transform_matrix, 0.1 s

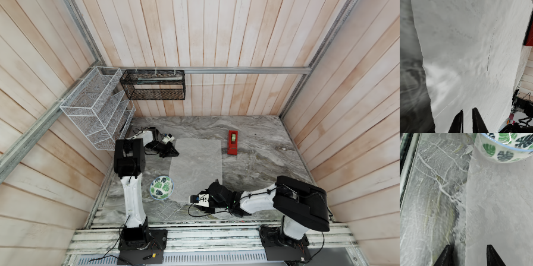R 149 74 17, 16 76 -63, 98 -6 18, 40. L 423 195 16, -3 -77 -64, -2 -64 77, 9. Camera -51 62 800, 63 -1 -78, -2 -100 0
right matrix: -0.097 0.983 0.157 0.149 0.645 -0.058 0.762 0.074 0.758 0.175 -0.628 0.017; gripper: 0.040
left matrix: 0.999 -0.024 -0.035 0.423 -0.042 -0.638 -0.769 0.195 -0.004 0.770 -0.638 0.016; gripper: 0.009

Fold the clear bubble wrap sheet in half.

right matrix: -0.089 0.985 0.149 0.147 0.654 -0.055 0.754 0.072 0.751 0.164 -0.640 0.011; gripper: 0.000
left matrix: 0.999 -0.029 -0.039 0.423 -0.048 -0.654 -0.755 0.196 -0.004 0.756 -0.654 0.009
